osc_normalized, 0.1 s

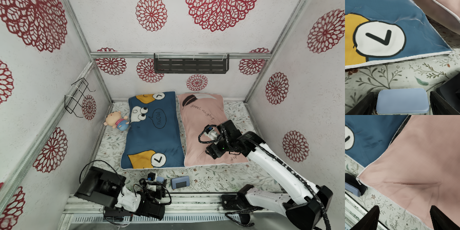R 221 -149 202, 35 29 -89, 64 -77 0, 71. L 112 135 20, 83 -35 -43, -30 -94 19, 78. Camera -127 64 892, 64 -1 -77, -1 -100 1

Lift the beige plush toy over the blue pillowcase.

[0.000, 0.000, 0.000, 0.000, 0.000, 0.000, -0.54, 0.002, 0.002, 0.012, 0.000, 0.000, 0.000, -0.68]
